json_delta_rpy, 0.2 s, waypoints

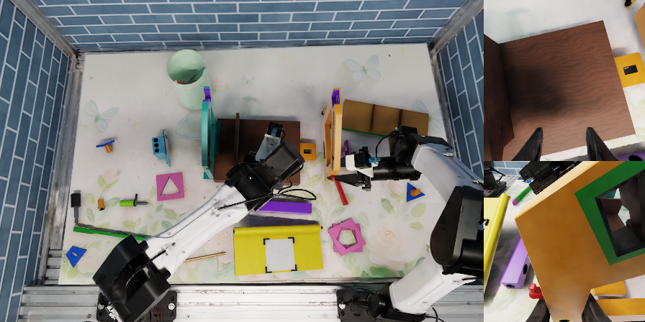R 331 -201 93, 3 94 -35, 100 -2 3, 28. L 355 -31 100, 49 -13 -86, -28 -96 -1, 43. Camera 154 18 868, 26 2 -97, -1 -100 -2

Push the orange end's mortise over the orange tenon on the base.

{"right": {"position": {"x": -5.9, "y": 8.0, "z": -10.0}, "rotation": {"roll": 6.0, "pitch": 2.5, "yaw": -1.6}, "grip": 0.00}, "left": {"position": {"x": 5.6, "y": 0.2, "z": -8.5}, "rotation": {"roll": -0.6, "pitch": 1.1, "yaw": 0.5}, "grip": 0.48}}
